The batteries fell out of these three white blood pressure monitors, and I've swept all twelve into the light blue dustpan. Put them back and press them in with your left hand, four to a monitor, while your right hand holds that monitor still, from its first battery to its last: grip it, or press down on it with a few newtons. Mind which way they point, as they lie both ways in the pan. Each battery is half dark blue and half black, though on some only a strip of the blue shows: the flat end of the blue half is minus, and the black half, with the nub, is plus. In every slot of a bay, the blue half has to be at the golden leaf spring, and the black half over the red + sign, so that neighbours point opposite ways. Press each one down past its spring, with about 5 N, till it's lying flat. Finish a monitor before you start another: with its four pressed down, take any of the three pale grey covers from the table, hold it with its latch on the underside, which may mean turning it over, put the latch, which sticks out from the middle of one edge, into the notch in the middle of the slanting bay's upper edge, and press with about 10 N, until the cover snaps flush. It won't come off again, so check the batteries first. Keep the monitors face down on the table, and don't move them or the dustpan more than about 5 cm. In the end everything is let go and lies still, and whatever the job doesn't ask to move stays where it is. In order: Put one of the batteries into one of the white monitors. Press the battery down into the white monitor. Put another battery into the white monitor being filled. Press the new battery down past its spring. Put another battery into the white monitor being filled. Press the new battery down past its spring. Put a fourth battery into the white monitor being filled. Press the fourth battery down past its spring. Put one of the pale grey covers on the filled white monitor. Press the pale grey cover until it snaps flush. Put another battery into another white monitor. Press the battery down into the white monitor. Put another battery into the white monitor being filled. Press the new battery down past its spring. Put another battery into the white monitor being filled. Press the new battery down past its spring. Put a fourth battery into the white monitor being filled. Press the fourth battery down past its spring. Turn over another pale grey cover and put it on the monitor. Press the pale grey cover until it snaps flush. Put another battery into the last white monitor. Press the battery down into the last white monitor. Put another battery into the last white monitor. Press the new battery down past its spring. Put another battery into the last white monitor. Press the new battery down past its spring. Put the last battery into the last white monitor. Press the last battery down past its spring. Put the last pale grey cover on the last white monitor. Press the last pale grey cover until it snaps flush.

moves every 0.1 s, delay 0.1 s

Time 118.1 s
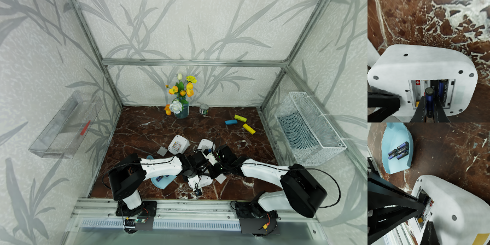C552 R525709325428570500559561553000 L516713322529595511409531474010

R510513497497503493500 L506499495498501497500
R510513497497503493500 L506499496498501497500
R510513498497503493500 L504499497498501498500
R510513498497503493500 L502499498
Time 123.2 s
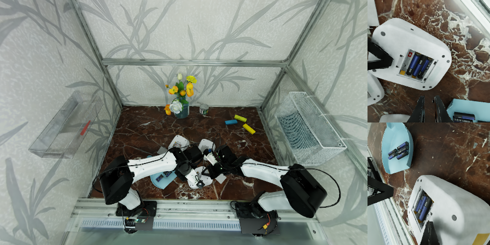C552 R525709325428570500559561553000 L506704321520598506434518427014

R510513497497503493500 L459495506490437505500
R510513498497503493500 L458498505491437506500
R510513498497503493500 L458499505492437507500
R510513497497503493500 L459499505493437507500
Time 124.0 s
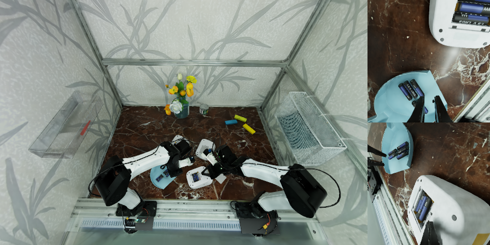C552 R525709325428570500559561553000 L487707326504600499544497410014

R510513497497503493500 L473524505500466505500
R510513498498503493500 L483525507502479503500
R510513498497503493500 L491518508503489502500
R510513497497503493500 L494512509504493501500
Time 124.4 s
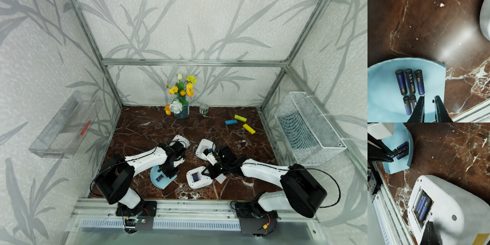C552 R525709325428570500559561553000 L480715325500600495570497428014

R510513497497503493500 L495505508504495501500
R510513497497503493500 L494501506504496501500
R510513497497503493500 L493500505503497502500
R510513498498503493500 L492499503503497502500
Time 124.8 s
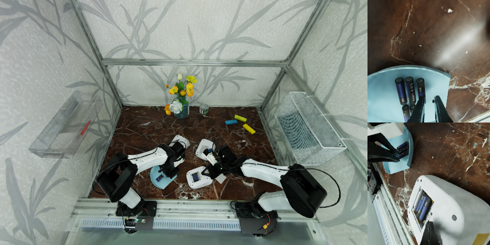C552 R525709325428570500559561553000 L480717327501600496572497430014

R510513497497503493500 L491499503502497502500
R510513497497503493500 L491499502502497503500
R510513498497503493500 L492498502502498502500
R510513497497503493500 L495497502
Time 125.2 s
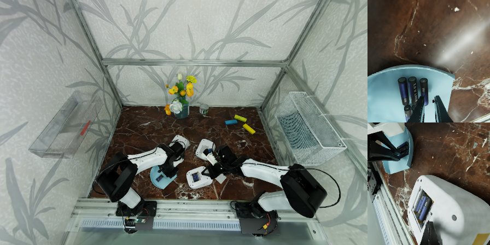C552 R525709325428570500559561553000 L479717327500600497573498431014

R510513497497503493500 L497497500
R510513497497503493500 L499497501
R510513497497503493500 L500498500
R510513497497503493500
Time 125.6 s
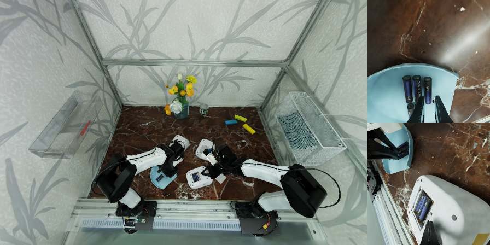C552 R525709325428570500559561553000 L478717328500600499573500432014

R510513497497503493500
R510513497497503493500
R510513498497503493500 L499505499
R510513497497503493500 L499509498
R510513497497503493500 L499512499
R510513497497503493500 L502511502
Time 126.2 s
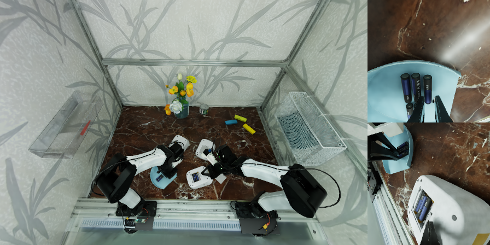C552 R525709325428570500559561553000 L477718327499600498573500432014

R510513497498503493500 L503508504
R510513498497503493500 L503506503
R510513497497503493500 L502505502
R510513497497503493500 L502505501
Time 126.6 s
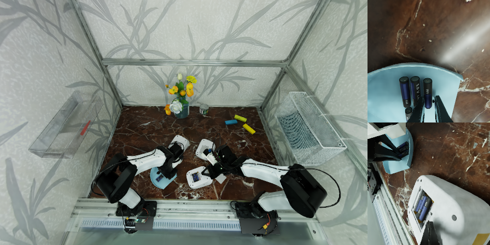C552 R525709325428570500559561553000 L477719327500600499573500432014

R510513498498503493500 L501505501
R510513498497503493500 L501505501
R510513497497503493500 L501504500
R510513497497503493500 L500503500
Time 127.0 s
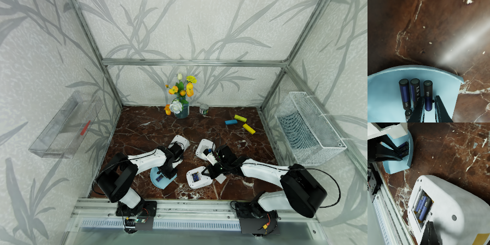C552 R525709325428570500559561553000 L478720327500600499573500432014

R510513497497503493500
R510513498497503493500
R510513497497503493500
R510513497497503493500
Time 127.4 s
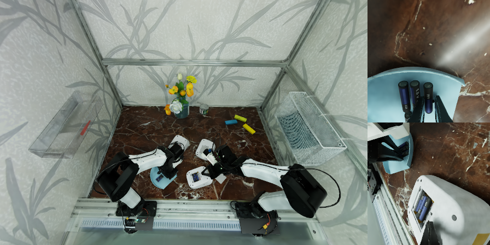C552 R525709325428570500559561553000 L478721327499600499573500432014

R510513497497503493500
R510513498497503493500 L500500500500499500486
R510513497497503493500 L500500500500499500486
R510513497497503493500 L500500499500500500491
R510513498497503493500 L500500499500500500491
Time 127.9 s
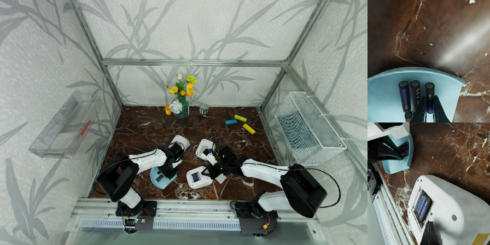C552 R525709325428570500559561553000 L478721327499600499573500432010

R510513498497503493500 L500500499500500500491
R510513497497503493500 L500487500
R510513497497503493500 L500475499
R510513497497503493500 L504455500501503499491
R510513497497503493500 L508437502502507498491
R510513497497503493500 L517442501504523496507
R510513497497503493500 L523456495504537496500
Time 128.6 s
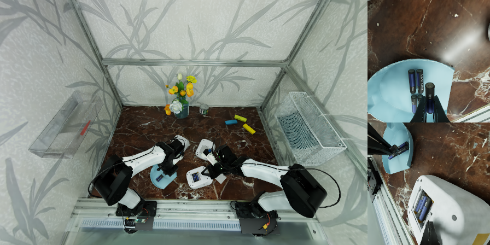C552 R525709325428570500559561553000 L480709329501600501572500430010

R510513497497503493500 L526476489504549498500
R510513497497503493500 L530485490506555497500
R510513497497503493500 L533488495508557495500
R510513498497503493500 L538490499510558493500
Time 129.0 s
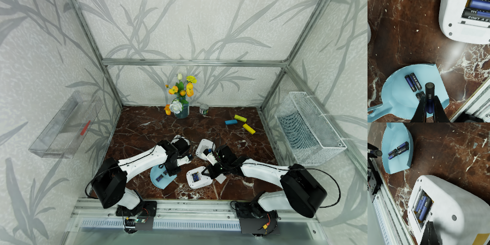C552 R525709325428570500559561553000 L486703326503600503535502406010

R510513498497503493500 L542491502511559492500
R510513497497503493500 L546492503512560491500
R510513497497503493500 L547493502513560491500
R510513497497503493500 L548493502514560490500
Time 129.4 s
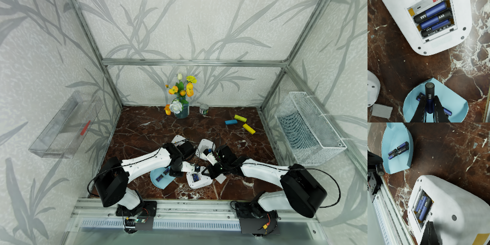C552 R525709325428570500559561553000 L495703325509599507481509402010

R510513497497503493500 L549493501515560490500
R510513497497503493500 L550493501515560490500
R510513497497503493500 L551496500515559490500
R510513498497503493500 L552498499516558490500
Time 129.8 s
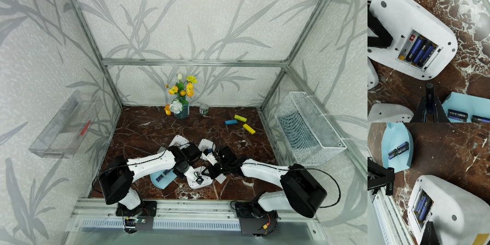C552 R525709325428570500559561553000 L505705325519598509433520429010

R510513497497503493500 L548503497513547491500
R510513498497503493500 L544507495510536491500
R510513498498503493500 L534506496506522492500
R510513497497503493500 L524503497504513493500
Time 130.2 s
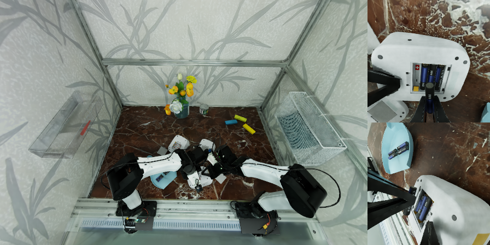C552 R525709325428570500559561553000 L515709324526596509411527465010

R510513497497503493500 L517501497502508494500
R510513498497503493500 L512502496501506495500
R510513498497503493500 L510503495500505496500
R510513497497503493500 L509503495499504497500
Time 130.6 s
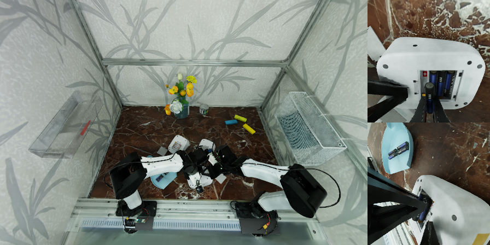C552 R525709325428570500559561553000 L517711325529595511410531471010

R510513497497503493500 L510500495499504497500
R510513497497503493500 L509499495499504497500
R510513497497503493500 L509497495499503497500
R510513497497503493500 L509497495499503497500
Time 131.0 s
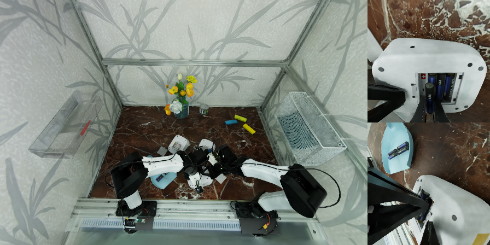C552 R525709325428570500559561553000 L517712325529595511409531472010

R510513497497503493500 L509497495499503497500
R510513498497503493500 L509497495499503497500
R510513498497503493500 L509498495499503497500
R510513498497503493500 L508498495499503497500
R510513497497503493500 L508498496499503497500
R510513497497503493500 L508498496499502497500
R510513497497503493500 L508498496499502497500
R510513497497503493500 L508498496499502497500
R510513498498503493500 L506498497499501497500
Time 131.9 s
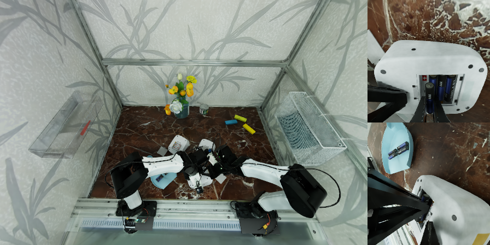C552 R525709325428570500559561553000 L519712323531595509409532474010

R510513498497503493500 L498498504
R510513497497503493500 L498498504
R510513497497503493500 L498498504
R510513497497503493500 L498498503
R510513498497503493500 L499498502
R510513497497503493500 L499498502
R510513497497503493500 L499498502
R510513497497503493500 L498499502
R510513497497503493500 L499499502
R510513497497503493500 L498499502
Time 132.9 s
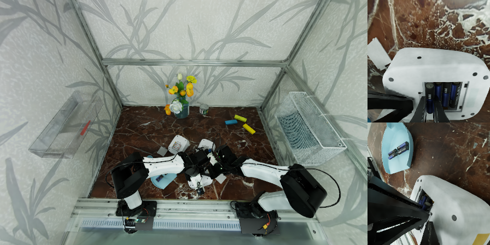C552 R525709325428570500559561553000 L520712323533594508409534475010

R510513497497503493500 L497499502
R510513497497503493500 L497499502
R510513497497503493500 L497499502
R510513497497503493500 L496499504502499502500
R510513497497503493500 L496500505503499502500
R510513497497503493500 L496500505503499502500
R510513497497503493500 L496500504503499502500
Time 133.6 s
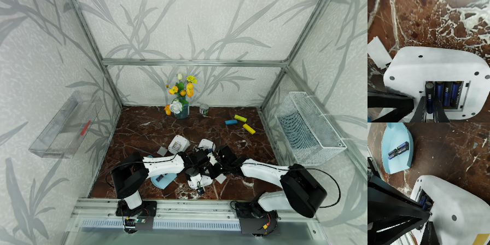C552 R525709325428570500559561553000 L520712323533594509410534474010

R510513498498503493500 L497500503502499502500
R510513498497503493500 L497500503
R510513497497503493500 L497500502
R510513497497503493500 L497500502
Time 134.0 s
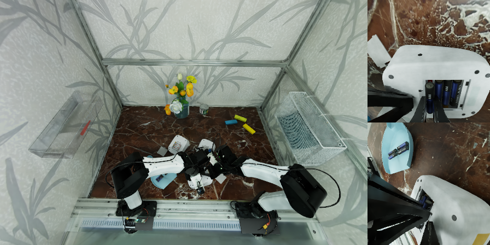C552 R525709325428570500559561553000 L520712323532594509409534474010

R510513497497503493500 L497500502
R510513498497503493500 L498499501
R510513497497503493500
R510513497497503493500
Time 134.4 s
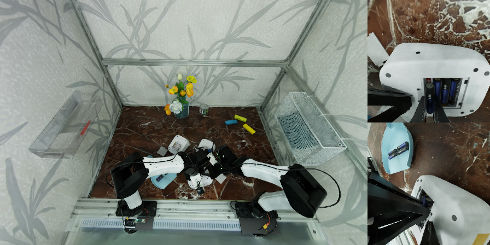C552 R525709325428570500559561553000 L519712324531594511409533474010

R510513498498503493500
R510513497497503493500 L501498500
R510513497497503493500 L502498501
R510513497497503493500 L501499500
R510513497497503493500
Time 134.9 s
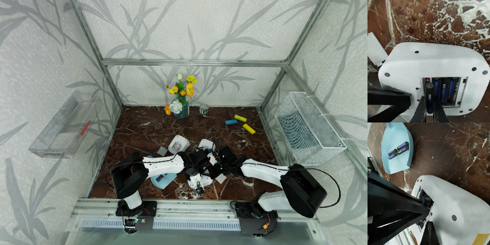C552 R525709325428570500559561553000 L519712324531595511409532474010

R510513497497503493500
R510513497497503493500
R510513497497503493500 L500501500500501500514
R510513497497503493500 L500501500500501500505
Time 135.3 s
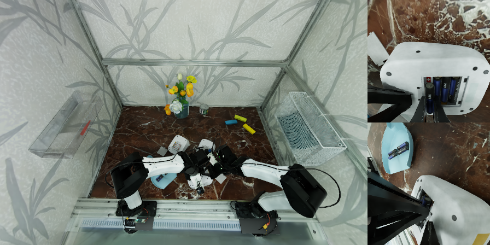C552 R525709325428570500559561553000 L519711324531594511409533474012

R510513497497503493500
R510513497497503493500
R510513497497503493500
R510513497497503493500
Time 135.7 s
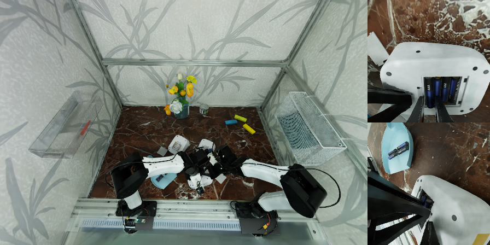C552 R525709325428570500559561553000 L519711324531594511409533474015

R510513497497503493500
R510513497497503493500
R510513497497503493500
R510513497497503493500 L500501499500500500490
R510513497497503493500 L500500499500500500491
R510513497497503493500 L500500499
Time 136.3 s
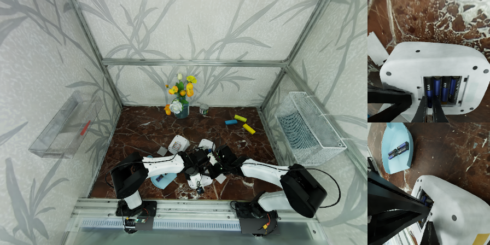C552 R525709325428570500559561553000 L519711324531594511409533474005

R510513497497503493500 L500501499
R510513498497503493500
R510513497497503493500
R510513497497503493500 L500504499
R510513498497503493500 L500507499499500502500
R510513498497503493500 L499511498498500503500
R510513497497503493500 L498515497497500504500
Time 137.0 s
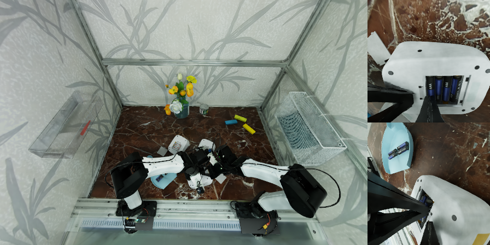C552 R525709325428570500559561553000 L520711324532594511409533475002

R510513497497503493500 L498515497498500504500
R510513498497503493500 L498514497498500504500
R510513497497503493500 L498514497498500504500
R510513497497503493500 L498514497498500504500
R510513498497503493500 L498514497498500504500
R510513497497503493500 L498514497498500504500
R510513497497503493500 L497513498498500504500
R510513497497503493500 L497512498498500504500
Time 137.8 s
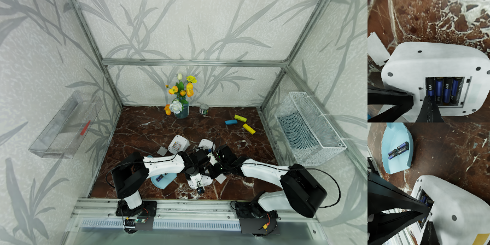C552 R525709325428570500559561553000 L520712324532594511409533475002

R510513497497503493500 L497512498498500504500
R510513497497503493500 L497512498498500504500
R510513498498503493500 L497512497498500504500
R510513497497503493500 L497512497498500504500
R510513497497503493500 L497512497498500504500
R510513497497503493500 L497512498498500504500
R510513498498503493500 L497512497498500504500
R510513497497503493500 L497512497498500504500
R510513497497503493500 L498512494498500504500
R510513497497503493500 L499513491498500504500
R510513498497503493500 L499513488498500504500
R510513497497503493500 L500513486498499504500
R510513497497503493500 L500513485497500503500
